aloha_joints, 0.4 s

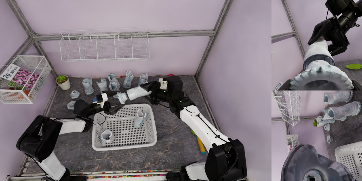R joints 15 79 61 -6 -36 76, 374 -103 287, 57 75 -32, -19 -26 -95, 56. L joints -22 100 42 79 52 2, 333 24 274, 24 -95 22, -91 -29 -29, 69. Camera -116 -50 876, 64 -1 -77, -3 -100 -1
[-0.390, 1.749, 0.730, 1.373, 0.902, 0.028, 0.78, 0.267, 1.372, 1.065, -0.099, -0.623, 1.320, 0.63]

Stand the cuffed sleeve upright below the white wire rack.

[-0.397, 1.775, 0.745, 1.370, 0.904, 0.031, 0.31, 0.267, 1.372, 1.065, -0.101, -0.622, 1.320, 0.17]
